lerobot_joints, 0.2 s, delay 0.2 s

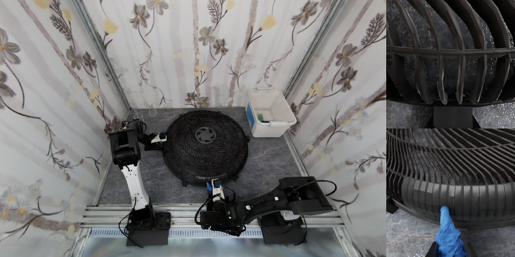R joints 94 98 45 -21 55 80, 113 5 64, 80 22 -56, 16 -98 -14, 26. L joints 13 129 93 -59 35 100, 409 303 20, 3 -56 -83, -100 -5 0, 27. Camera -127 88 870, 62 0 -78, -3 -100 -2
{"right_j1.pos": 94.2, "right_j2.pos": 98.2, "right_j3.pos": 45.3, "right_j4.pos": -20.6, "right_j5.pos": 54.9, "right_j6.pos": 80.1, "right_grip.pos": 28, "left_j1.pos": 13.2, "left_j2.pos": 129.5, "left_j3.pos": 92.8, "left_j4.pos": -59.1, "left_j5.pos": 34.9, "left_j6.pos": 100.3, "left_grip.pos": 28}

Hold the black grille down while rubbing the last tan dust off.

{"right_j1.pos": 93.5, "right_j2.pos": 95.0, "right_j3.pos": 50.9, "right_j4.pos": -31.7, "right_j5.pos": 52.9, "right_j6.pos": 82.1, "right_grip.pos": 0, "left_j1.pos": 13.8, "left_j2.pos": 128.7, "left_j3.pos": 93.0, "left_j4.pos": -56.0, "left_j5.pos": 35.3, "left_j6.pos": 99.8, "left_grip.pos": 63}
